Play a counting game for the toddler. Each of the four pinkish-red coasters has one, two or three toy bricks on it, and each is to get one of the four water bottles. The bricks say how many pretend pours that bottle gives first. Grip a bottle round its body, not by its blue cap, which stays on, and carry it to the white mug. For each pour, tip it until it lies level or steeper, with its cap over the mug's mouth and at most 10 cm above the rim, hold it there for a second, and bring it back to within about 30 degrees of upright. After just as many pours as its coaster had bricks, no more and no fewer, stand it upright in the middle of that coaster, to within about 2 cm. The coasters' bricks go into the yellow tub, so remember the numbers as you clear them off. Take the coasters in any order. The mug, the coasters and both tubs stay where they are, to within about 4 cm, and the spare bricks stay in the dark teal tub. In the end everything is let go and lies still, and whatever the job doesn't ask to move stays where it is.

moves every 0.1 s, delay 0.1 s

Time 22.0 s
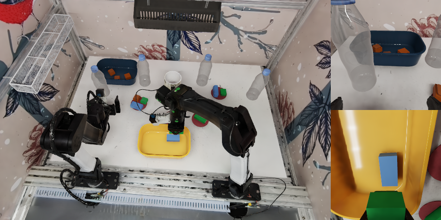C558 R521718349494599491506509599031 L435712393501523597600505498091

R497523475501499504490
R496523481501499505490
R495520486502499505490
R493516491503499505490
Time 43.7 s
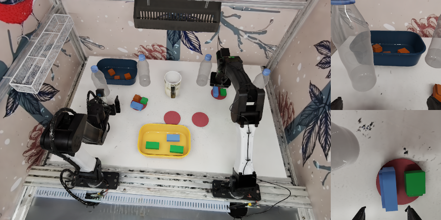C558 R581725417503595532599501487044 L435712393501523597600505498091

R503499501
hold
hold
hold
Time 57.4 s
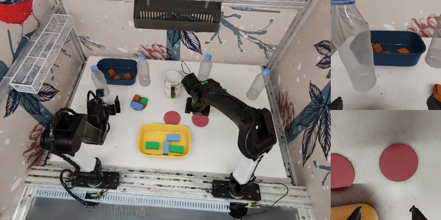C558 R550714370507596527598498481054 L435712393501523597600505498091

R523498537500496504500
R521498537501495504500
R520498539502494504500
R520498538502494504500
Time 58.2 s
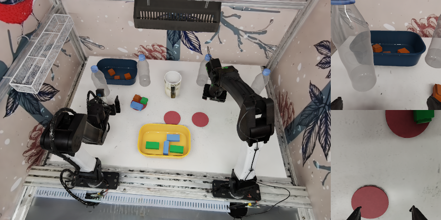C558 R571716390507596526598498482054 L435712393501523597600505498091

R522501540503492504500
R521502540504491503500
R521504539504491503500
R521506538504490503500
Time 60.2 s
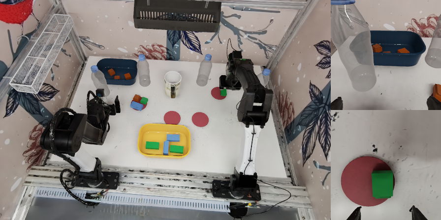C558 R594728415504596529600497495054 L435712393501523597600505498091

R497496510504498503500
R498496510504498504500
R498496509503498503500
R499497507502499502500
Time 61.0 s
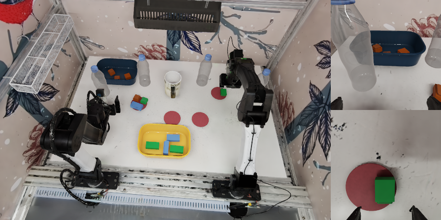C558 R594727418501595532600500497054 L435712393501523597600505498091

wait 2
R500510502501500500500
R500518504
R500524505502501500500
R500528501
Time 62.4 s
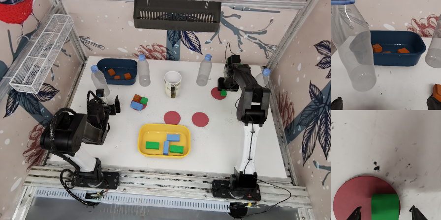C558 R594737420501594534600500497054 L435712393501523597600505498091

R500510495
R500509495
R500509494
R500507495
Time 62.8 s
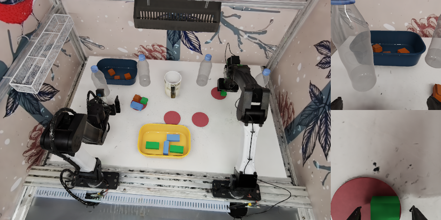C558 R594739420501594534600500497054 L435712393501523597600505498091

R500504497
hold
hold
hold
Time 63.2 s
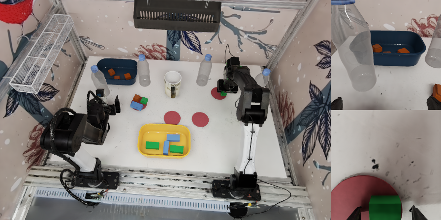C558 R594740419501594533600500496054 L435712393501523597600505498091

R501500499499500500460
R501500499500500500460
R500500499500500500465
R500500500500500500470
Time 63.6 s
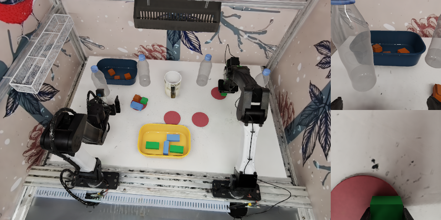C558 R594740419501595533600500496030 L435712393501523597600505498091

R500499500500500500470
R500499500500500500470
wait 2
R500482498499500500490
R500466496
R493453489499502499490
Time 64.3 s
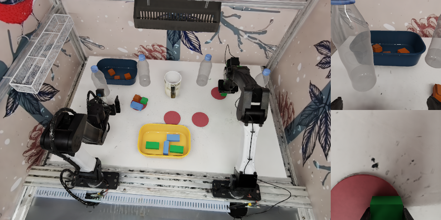C558 R594739418501595531600500496030 L435712393501523597600505498091

R487445484501504499490
R479449473502505499490
R473451468503505499490
R472460463502506499490
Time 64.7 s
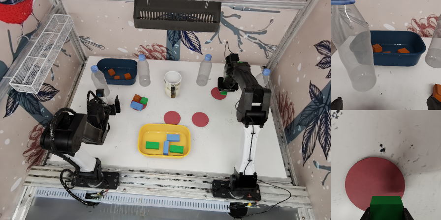C558 R588729412502596529600500493030 L435712393501523597600505498091

R474469465501507499490
R476475464501507499490
R477476464501507499490
R485477476502506500490
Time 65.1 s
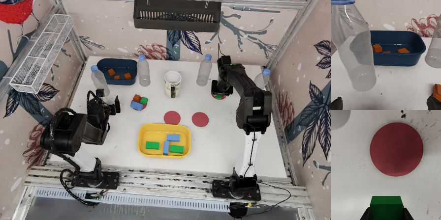C558 R578725400504596526599499488030 L435712393501523597600505498091

R485475477503505500490
R484477473503505499490
R480478465502505499490
R482478475503503499490
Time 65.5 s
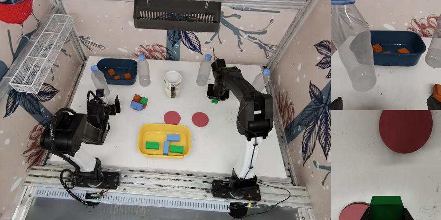C558 R572722391505597525599499485030 L435712393501523597600505498091

R482478476503503499490
R484481472503504499490
R482482464502504498490
R485482473502503499490
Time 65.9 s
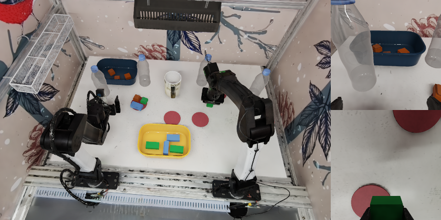C558 R564720383506597525599498483030 L435712393501523597600505498091

R484480474503502499490
R485482471503503499490
R482484463502502498490
R486484472
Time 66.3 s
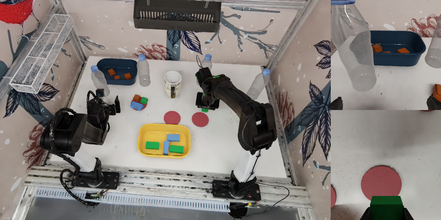C558 R557717374506596526599498484030 L435712393501523597600505498091

R486484473503501499490
R486486471503502499490
R483486465503501498490
R486486473
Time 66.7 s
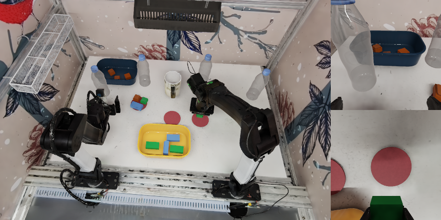C558 R549715366506596527599498485031 L435712393501523597600505498091

R487487474503501499490
R487489472503501499490
R483490466503500499490
R487490473
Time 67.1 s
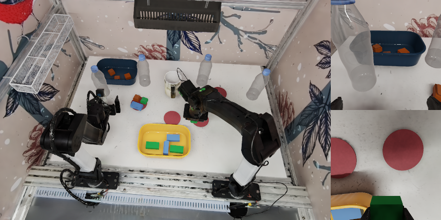C558 R541714358505596528599498488031 L435712393501523597600505498091

R488491475503500500490
R487493474504500500490
R481494469504499501490
R485493476504499501490
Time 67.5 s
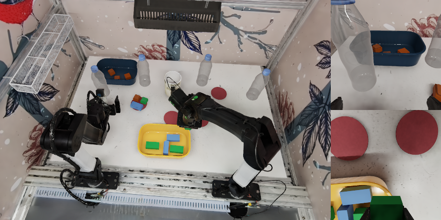C558 R534715349504596529600499492031 L435712393501523597600505498091

R487498479504500502490
R488503478505500502490
R483508473505499502490
R485502480505499502490
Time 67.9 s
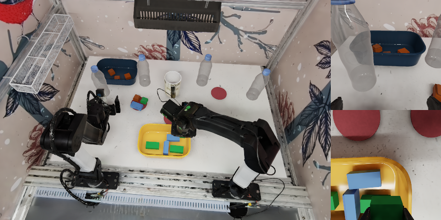C558 R528718340503596529600499495031 L435712393501523597600505498091

R487507487505501503490
R490512491505502503490
R492518489504501502490
R490515489503500501490
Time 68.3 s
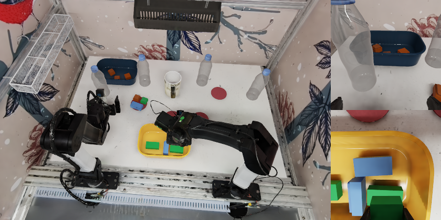C558 R524723334500595530600501496031 L435712393501523597600505498091

R493514496503500501490
R497514500503501500490
R502513502503501499490
R502511502503501499490
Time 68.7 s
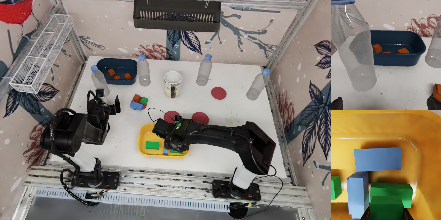C558 R522728332500595531600502496031 L435712393501523597600505498091

R501509502503500499490
R501508502503500498490
R502508501502500498490
R502508501
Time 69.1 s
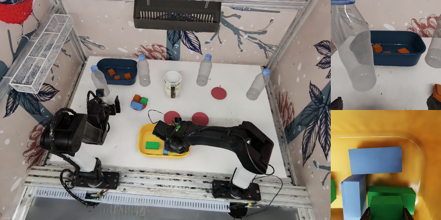C558 R522731332500595531600502496031 L435712393501523597600505498091

R503506501
R503503501
R502501502
R502500501
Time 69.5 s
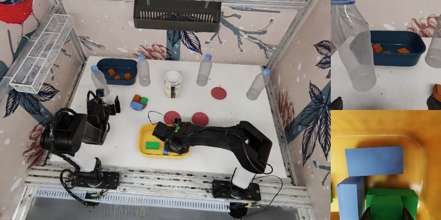C558 R522732332500595531600502496031 L435712393501523597600505498091

R503500501
R503500501502500498490
R503500501
R503500501
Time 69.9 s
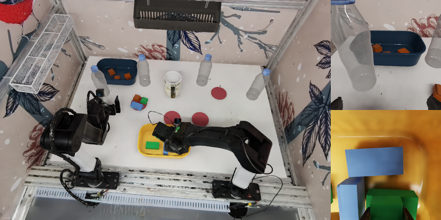C558 R522732333500595532600501496031 L435712393501523597600505498091

R502500500
hold
hold
hold
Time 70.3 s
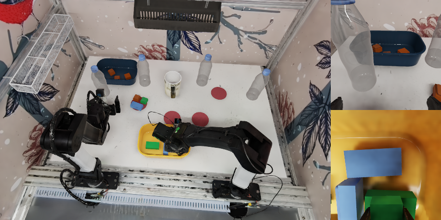C558 R523732333501594533600500496031 L435712393501523597600505498091

hold
R501500500500500500518 L504510498493502500500
R500500500500500500518 L508520495485503501500
R502486499500500499517 L512526493479505501500
R504471499499500498500 L514526492477506501500
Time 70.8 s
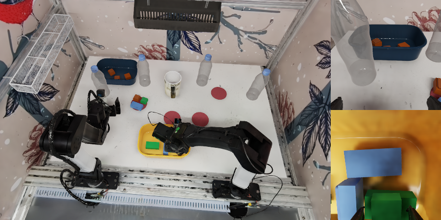C558 R523732333501595533600500496048 L436715392502532595600506497091

R501458504500500502500 L517523493476507502500
R497447511502500507500 L519520493476507502500
R498451513503500508500 L517515494479507502500
R500459522505500511500 L516513494480507502500
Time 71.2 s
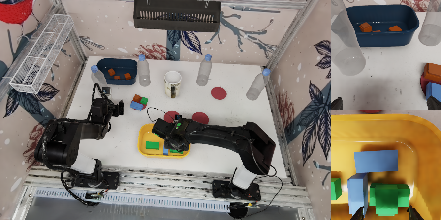C558 R522721335499594534600503494048 L441717391507548587599506489091

R500467531506500513500 L516513493480507502500
R499472533507499514500 L517510493482507502500
R499474537509498516500 L517507493482507502500
R500476538511497516500 L516507493482507502500
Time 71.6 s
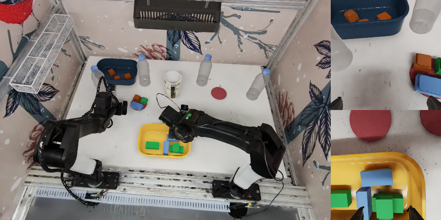C558 R526715344494591540599511490048 L446719391511561578598506482091

R503478541513497516500 L516506494482507502500
R498481531511496513500 L511508493486505502500
R497480533513495513500 L511512491484505502500
R498479536515495513500 L512514490482506503500
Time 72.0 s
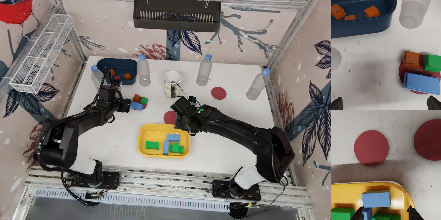C558 R530713354487587548598520490048 L450718391514569571597505476091

R502478542518496514500 L516510494481507503500
R505475547521496514500 L518507496482507503500
R503473549523495513500 L518508495481507503500
R501472547523494512500 L516510493482507503500
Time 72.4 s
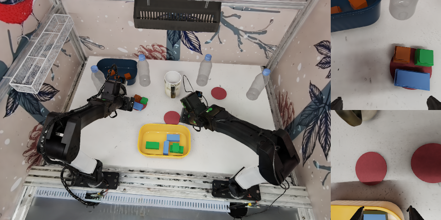C558 R536714365484579559596526491048 L456718392516578560595503470091

R502470549526494511500 L516510493481507504500
R503469550528494510500 L517510493480507504500
R502469545526494509500 L516509493482506504500
R503466547528494507500 L515514495484506503500
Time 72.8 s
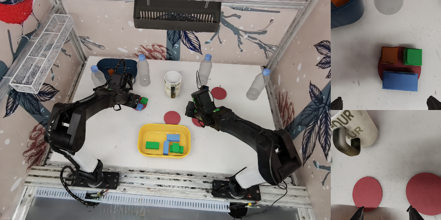C558 R543713378481568571595531496048 L462718395517586548593502464091

R504467550530494506500 L513520496485505503500
R503471544527494504500 L511520497487504503500
R505473545528494502500 L506514495490503502500
R505469547531494501500 L502507492493502502500
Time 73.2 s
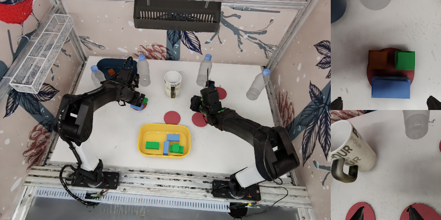C558 R548712389481555582595531502048 L466723396517590540592500460091

R503468540528494502500 L500503492495502501500
R507470541528495499500 L500502494496501501500
R509469543530495498500 L499502494496501501500
R506470537527495498500 L499502494496501501500
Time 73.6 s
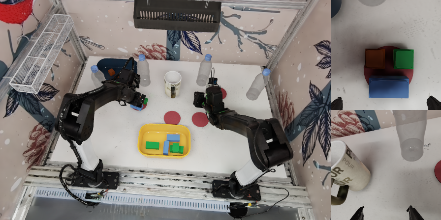C558 R553712401482541589596526508048 L466723395517591538592500460091

R509477536527496496500 L500502495497501501500
R509478537528496495500 L500502496
R506478533526496495500 L500503497
R508479533525496494500 L500502499
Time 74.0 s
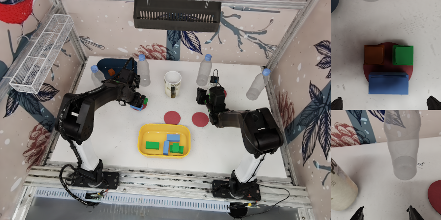C558 R559718410485532594598518509048 L466723394516592536591500459091

R507470534527496495500
R507468536527496495500
R503464529524496497500
R501461526523496497500
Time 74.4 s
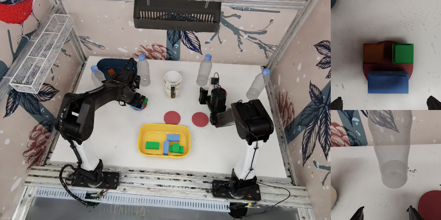C558 R564722417488524596599510510048 L466723394516592536591500459091

R499461524523496497500
R500466524521496497500
R501470521519497497500
R501469518518497498500
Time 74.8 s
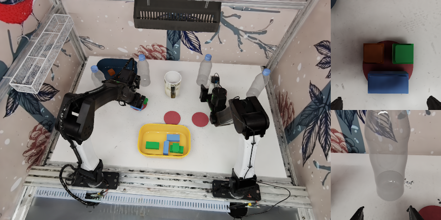C558 R566722422488517598599505512048 L466723394516592536591500459091

R500467517518497498500
R500468517517496498500
R501469517517497498500
R500469515516497498500
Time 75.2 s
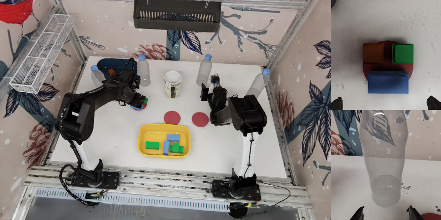C558 R567722425488512599599501512048 L466723394516592536591500459091

R498469512515497499500
R497468509513496500500
R497468509513496500500
R497469508513497500500
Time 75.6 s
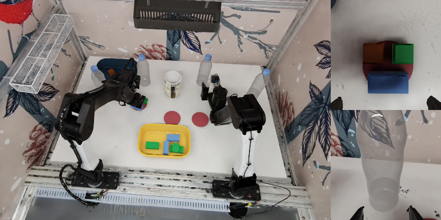C558 R567722426488511599599500512048 L466723394516592536591500459091

R497469508513497501500
R498473506511497501500
R498481504508498501500
R499489502505499500500
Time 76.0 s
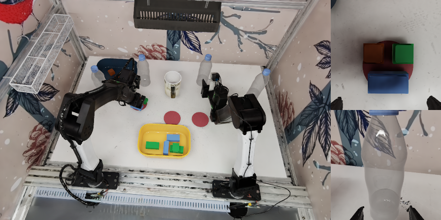C558 R567715428486502599599499514048 L466723394516592536591500459091

R499494501
hold
hold
R500503500
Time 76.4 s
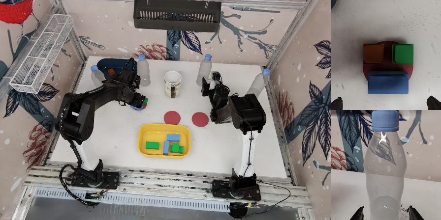C558 R567713429485499599599498515048 L466723394516592536591500459091

R500503500
hold
hold
hold
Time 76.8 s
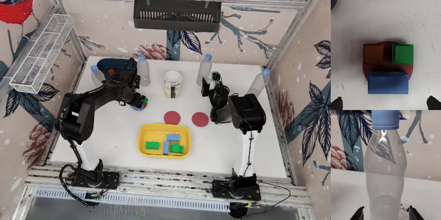C558 R567714429485499599599498515048 L466723394516592536591500459091

hold
L503510503501501499500
L504518505
L505523505
L503525500
L501524496
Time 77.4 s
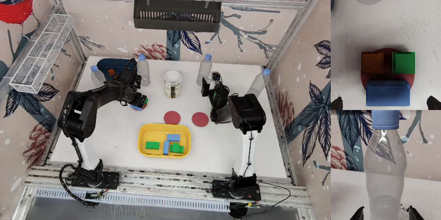C558 R567714429485499599599498515048 L467727397517591538591500459091

L500522494
L499519493
L499518493498501501500
L499517493
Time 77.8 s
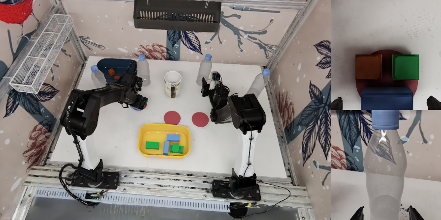C558 R567714429485499599599498515048 L468731397518591538591500459091

L498518492497501501500
L498518491496500501500
L497516491496500501500
L497513491497500501500
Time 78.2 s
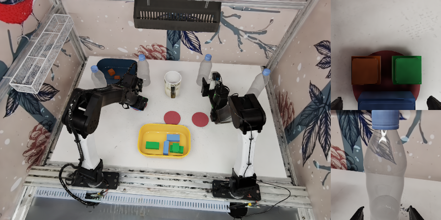C558 R567714429485499599599498515048 L468734397517591537591500458091

L497510491
L497509491
L497509490497500501500
L497509490497500501500
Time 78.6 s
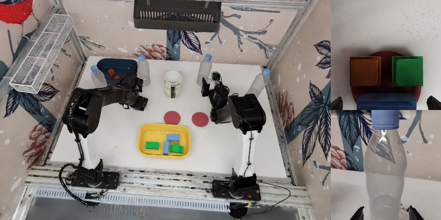C558 R567714429485500599599498515048 L468734397518591537591500458091

L497507492
L498504495
L499501498
hold
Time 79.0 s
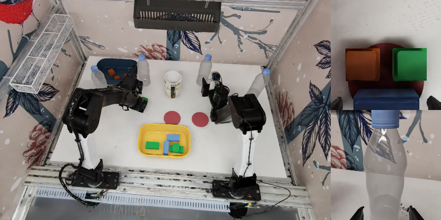C558 R567714429485500599599498515048 L467736395517592536591500458091

hold
hold
L500500499500500500460
L500500499500500500460
L500500499500500500460
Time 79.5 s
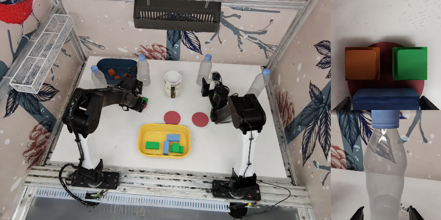C558 R567714429485500599599498515048 L467736395517592535591500458063

L500499500500500500460
L500499500500500500460
L500499500500500500460
hold
